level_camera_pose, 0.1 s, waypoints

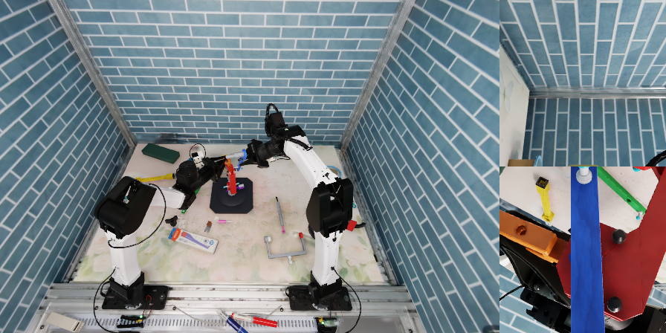R -21 616 552, -78 62 9, 25 43 -87, 14. L -94 674 619, 66 1 75, 0 -100 1, 14. Camera 861, 1 76 65, 100 -1 0
R495654388422562509525543413014 L476669405566501575500400501014

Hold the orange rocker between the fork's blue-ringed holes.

R493654387424564509527544414000 L476669405567501574500400501000
